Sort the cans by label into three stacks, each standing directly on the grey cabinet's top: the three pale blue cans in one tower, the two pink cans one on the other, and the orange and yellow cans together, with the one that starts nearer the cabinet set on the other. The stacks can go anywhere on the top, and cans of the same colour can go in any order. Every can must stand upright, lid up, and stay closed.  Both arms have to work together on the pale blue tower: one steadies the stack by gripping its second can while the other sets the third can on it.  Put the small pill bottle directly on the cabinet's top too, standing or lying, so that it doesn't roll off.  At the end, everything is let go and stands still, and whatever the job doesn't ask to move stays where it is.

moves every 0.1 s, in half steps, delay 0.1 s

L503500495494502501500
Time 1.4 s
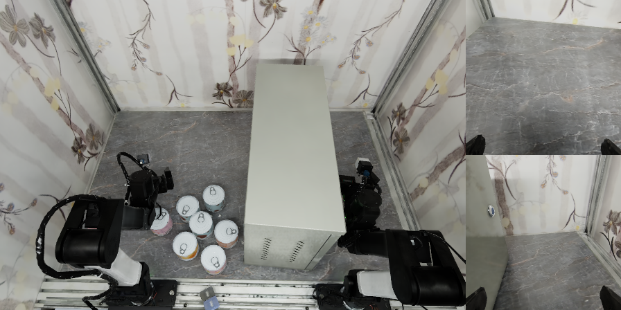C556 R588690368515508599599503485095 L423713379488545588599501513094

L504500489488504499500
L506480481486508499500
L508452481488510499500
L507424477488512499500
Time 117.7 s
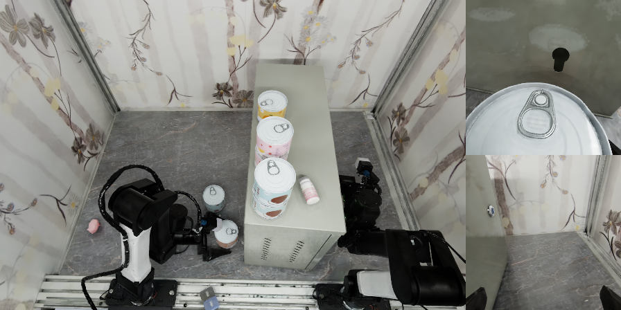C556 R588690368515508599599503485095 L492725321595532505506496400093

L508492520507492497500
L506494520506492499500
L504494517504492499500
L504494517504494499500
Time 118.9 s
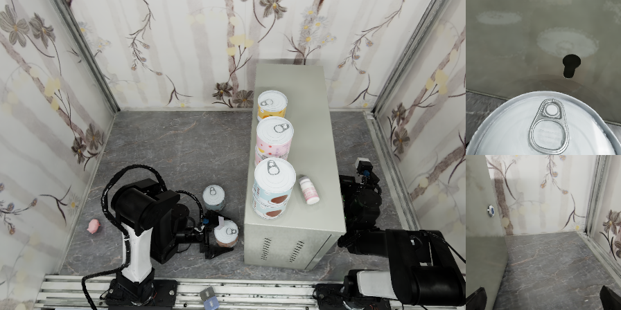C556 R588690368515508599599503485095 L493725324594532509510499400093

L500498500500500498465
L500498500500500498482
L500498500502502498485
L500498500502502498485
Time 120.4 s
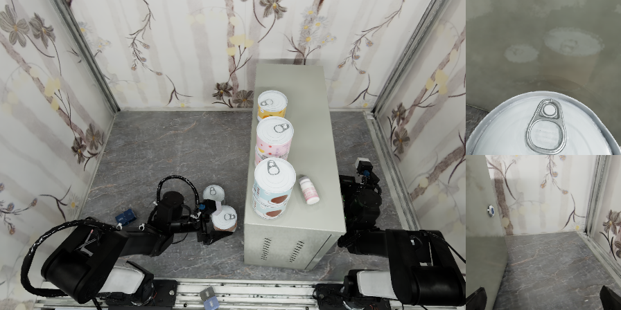C556 R588690368515508599599503485095 L492705330594531516517499401075

L501376564489490506490
L499370561490492506490
L496364554489492506490
L491358551491490504490
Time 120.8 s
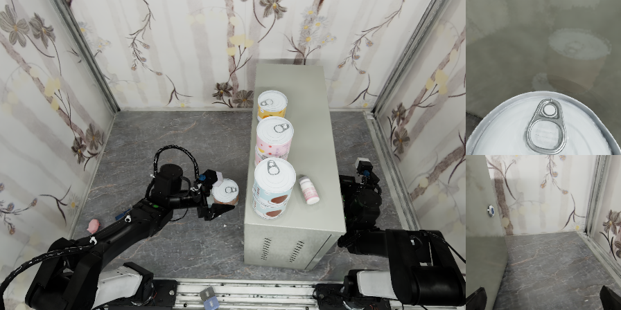C556 R588690368515508599599503485095 L494684342592532521523498403075

L488354547491488502490
L488354545491486502490
L491354543491484504490
L494358548491482504490
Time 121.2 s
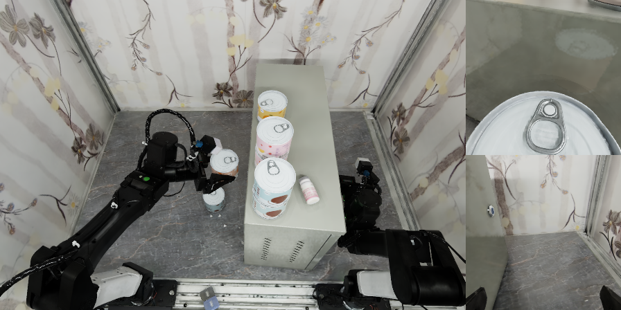C556 R588690368515508599599503485095 L494660352591532526528498404075

L494360546491478504490
L494360546491474504490
L495362540493472505490
L499364535495472503490
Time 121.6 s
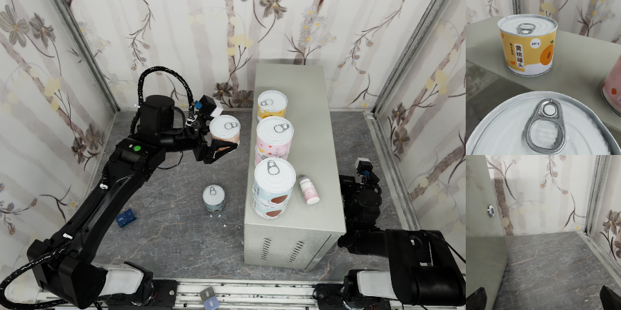C556 R588690368515508599599503485095 L495633363587533536539498408075

L499388522497476503490
L499410512498480502490
L497436503500486502490
L498448500502490500490
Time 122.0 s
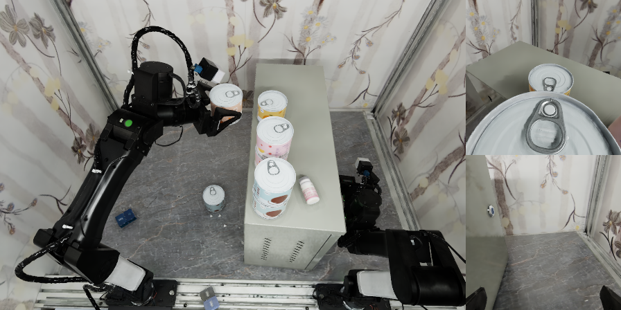C556 R588690368515508599599503485095 L496618368584533543546498411075

L497462495504494499490
L498468491505496497490
L496472491507496497490
L496470491507498497490
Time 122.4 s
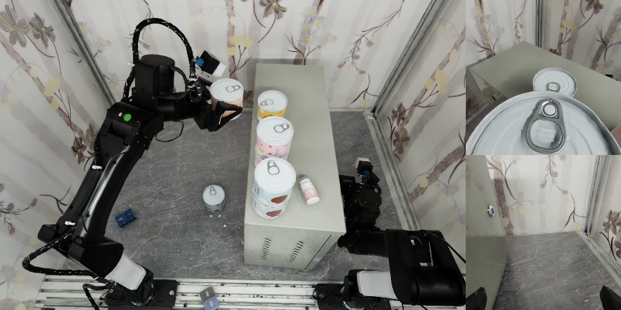C556 R588690368515508599599503485095 L496617369582535545549497413075

L496468491509498498490
L496466489509498496490
L498468491509500496490
L498474491507500495490
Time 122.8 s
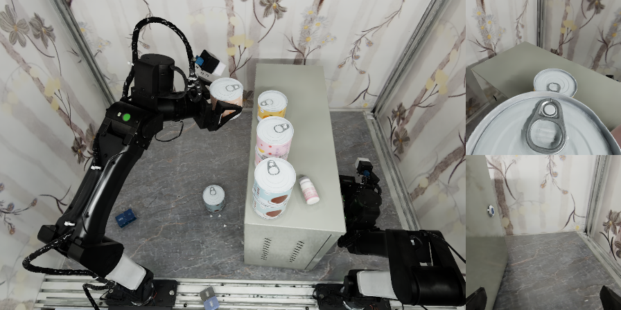C556 R588690368515508599599503485095 L496616368582535546550497413075

L497476493507500497490
L497482493507500497490
L497486495
L497492495
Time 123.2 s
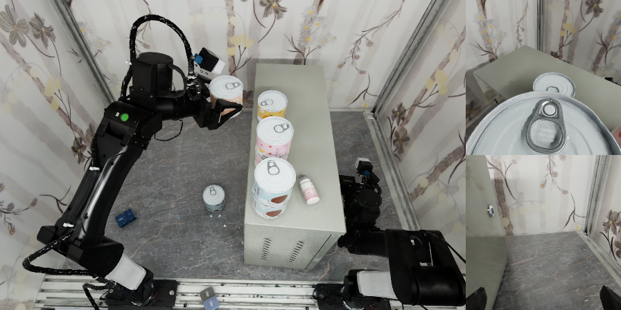C556 R588690368515508599599503485095 L496614368582534546550498413075

L499492496
L499492496
L498494498
hold
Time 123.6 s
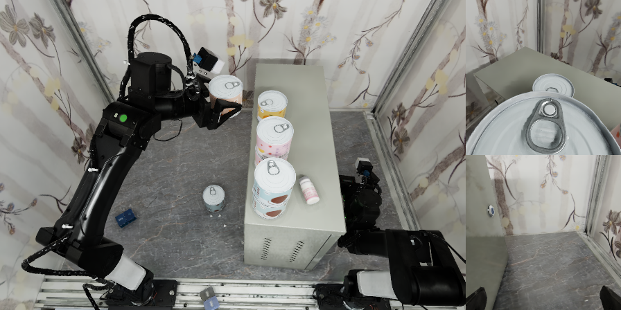C556 R588690368515508599599503485095 L496613368582533547550499413075

L502504502
L502508502
L502508502
L502508502
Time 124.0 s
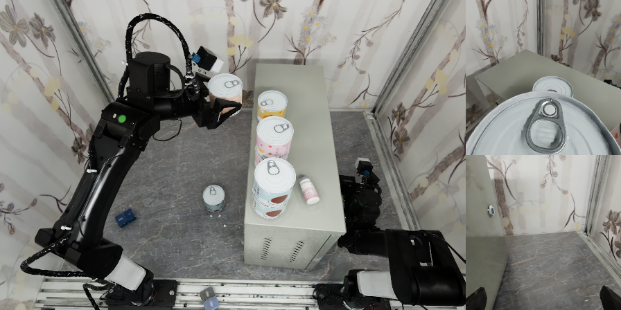C556 R588690368515508599599503485095 L496612368582532547550500413075

L500504500
L500504500
L500504500
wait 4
L509502508498498500490
L515502514496496501490
L542502525
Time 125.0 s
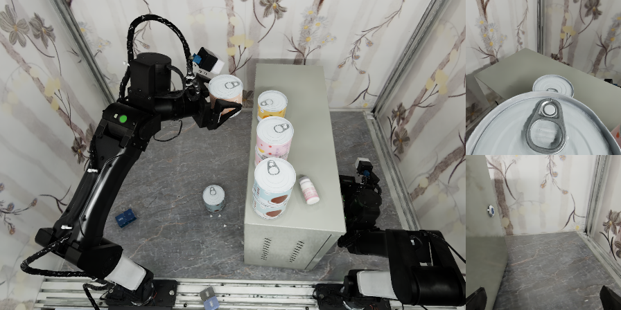C556 R588690368515508599599503485095 L496613367582533547550500413075

L563500538
L582510548494496501490
L589520554491496502490
L589524552491494502490
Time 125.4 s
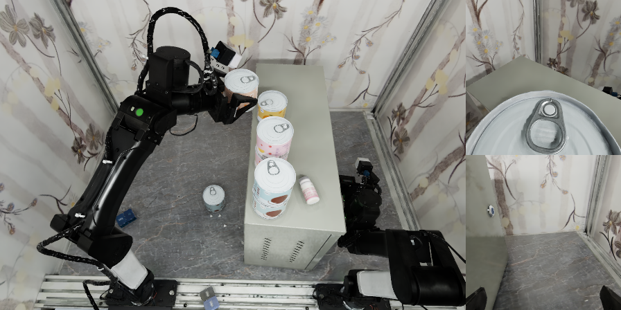C556 R588690368515508599599503485095 L509612371583532546548500412075

L584522549493492503490
L569524539495492503490
L556524535495494503490
L537518528498494502490
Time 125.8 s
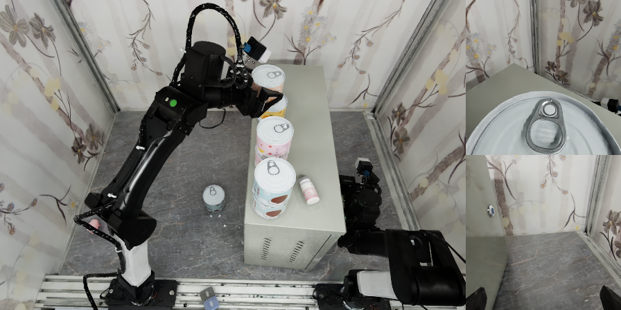C556 R588690368515508599599503485095 L521613376583532546548500412075

L525508526500496500490
L514508519
L509508514
L508518512
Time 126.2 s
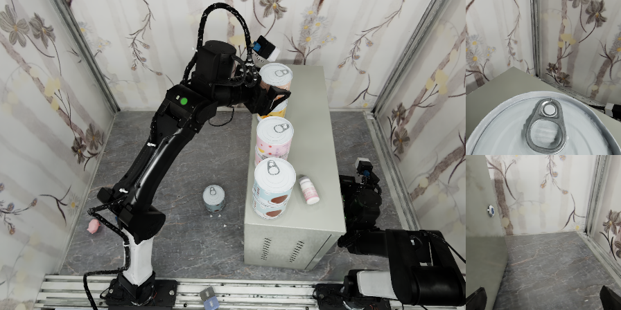C556 R588690368515508599599503485095 L524614378583531547549501413075

L508526512
L506528510
L500514502
L493500494
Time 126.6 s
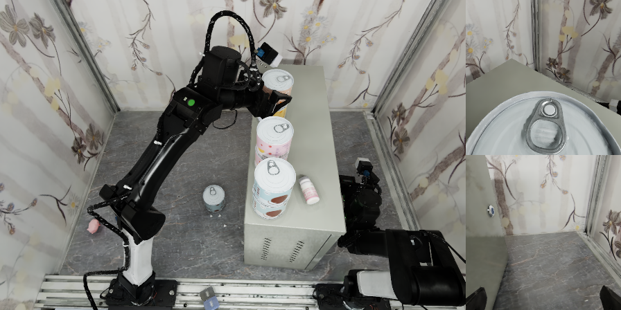C556 R588690368515508599599503485095 L526620380582533546549500413075

L491508492500498500490
L495508495
L497508497
L496508499
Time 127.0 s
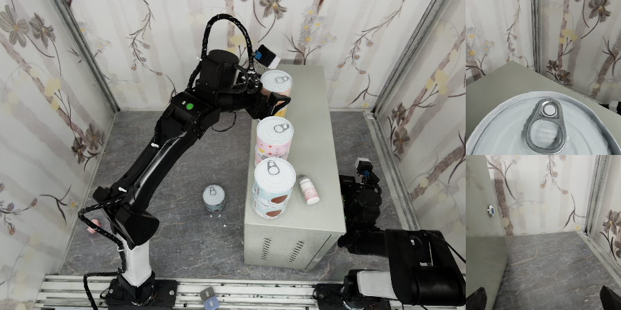C556 R588690368515508599599503485095 L525620379582532547549500413075

L496508499
L496508499
L496508499
L496508499
L496508499
L498508500
L498508500
L498508500
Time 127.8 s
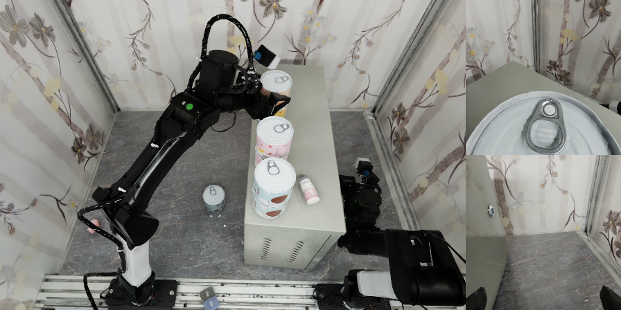C556 R588690368515508599599503485095 L525620379582532547550500413075

L498508500
L498508500
L498508500
L498508500
L498508500
L500508500
L500508500
L500508500
L500508500
L500506500
L502508500
L502506500
L502506500
L502506500
R492492498500492500500 L502506500498502502520
R486482499500484498500 L502506500498502502520
R481446492508472500500 L491498492502504500516
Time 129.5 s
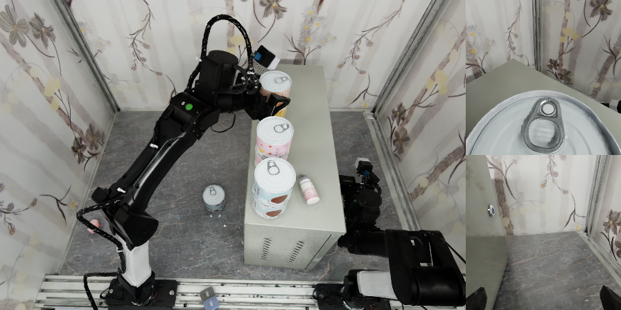C556 R588689368514508599599503486095 L525621379582534547550499413085

R478412489516464501500 L485482486507506495500
R473378482522456503500 L458484475510508494500
R466364478522450503500 L438482464512510490500
R460364467515446505500 L411492467517510487500
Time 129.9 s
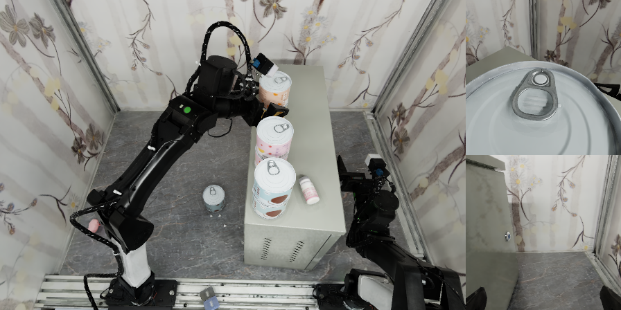C556 R588673365502495600600503498095 L522626375581538544548498412093

R455374460507442506500 L399498474522510484500
R445382449498440508500 L401524485522508484500
R439390442492440509500 L408544492522508484500
R423402432488438508500 L421564495521506486500
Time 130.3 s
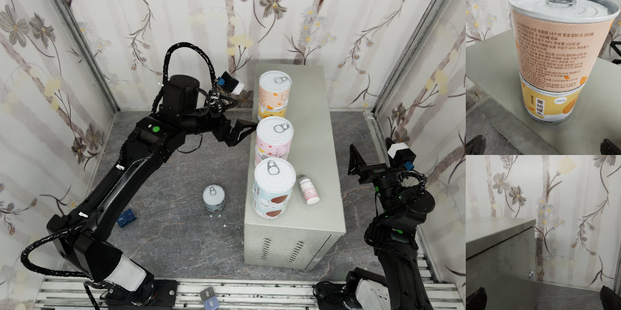C556 R585646359480481596598500520095 L503633370582536544549497413093

R414410426484438509500 L431574495521506486500
R398430423480440508500 L445576488523504487500
R390442421480442506500 L452578484525504487500
R382462419479444504500 L458578477525504487500
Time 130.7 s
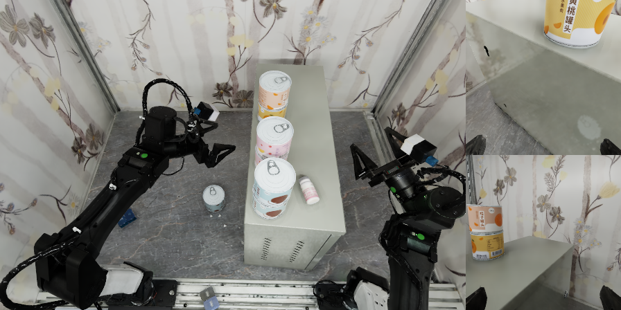C556 R573626346454479587589497546095 L490654368582536546550496414093

R378476421479446502500 L460580477527504487500
R379486415478444499500 L460582477527502489500
R384496414476446497500 L460582475527502489500
R394506412477444493500 L461582471526502491500
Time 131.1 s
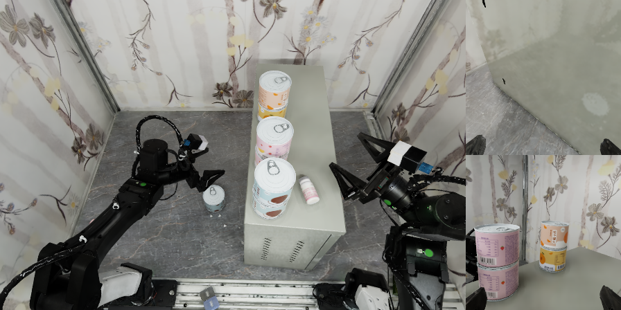C556 R552617330429481568569496572095 L481675362581534547552495415093

R399510409478444489500 L460582469526502493500
R422512424480454488500 L462576467524502495500
R434512435485462486500 L464574468521502496500
R455512462486474489500 L471564471516502499500
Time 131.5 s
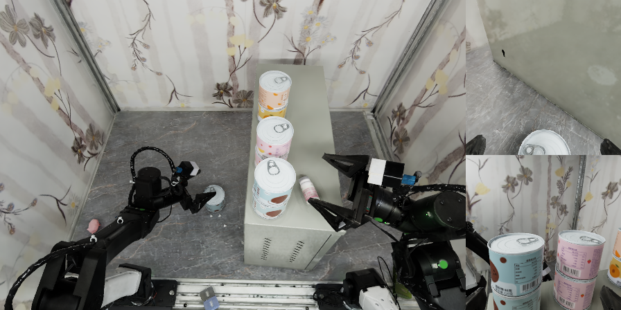C556 R535614313409487539540496592095 L474695355580533550554497416093

R467512481486482491500 L475558474514502501500
R484514501487494493500 L483536482513502499500
R492512507489500496500 L486526489509500498500
R498510508493502496500 L493508494507500497500
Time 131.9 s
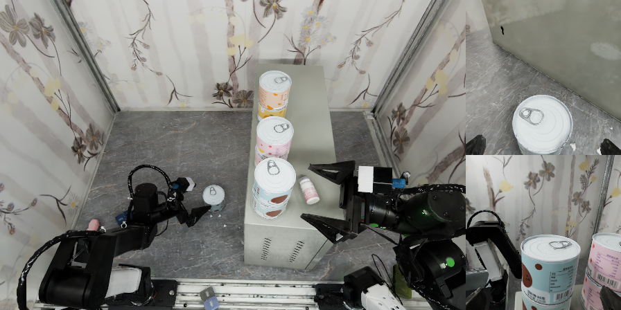C556 R530615308405491528529498596095 L469707350579534551555497417093

R499508506493502496500 L496496499509502498500
R499508506495502497500 L498494502509502498500
R499506506495502497500 L498496502507502497500
R499504504 L498496500505502497500
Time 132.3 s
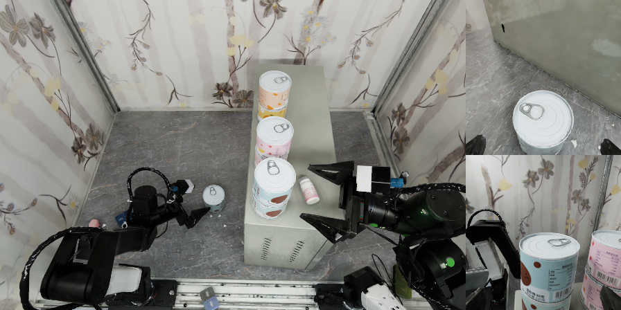C556 R530615308405492529529499596095 L469707349579534552556498417093

R499502504
hold
hold
hold
